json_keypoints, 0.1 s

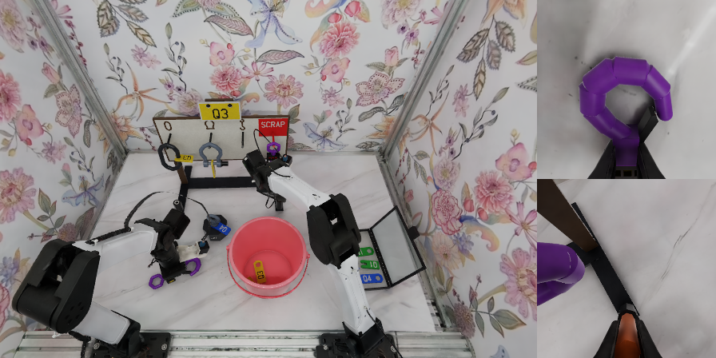R 463 -100 105, 48 -27 -83, -47 -88 2, 17. L 211 227 19, 0 0 -100, -89 -46 0, 20. Camera -130 -55 880, 64 0 -77, 0 -100 1
{"right": {"points": [404.8, -67.1, 204.9, 471.4, -83.4, 104.8, 454.3, -115.8, 105.3]}, "left": {"points": [211.0, 226.3, 138.8, 193.5, 217.7, 18.8, 229.0, 235.9, 18.9]}}

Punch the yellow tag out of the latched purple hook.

{"right": {"points": [405.6, -68.2, 208.9, 465.7, -90.9, 107.1, 456.4, -108.6, 107.5]}, "left": {"points": [212.2, 224.5, 136.6, 203.3, 220.4, 16.6, 221.1, 229.5, 16.6]}}
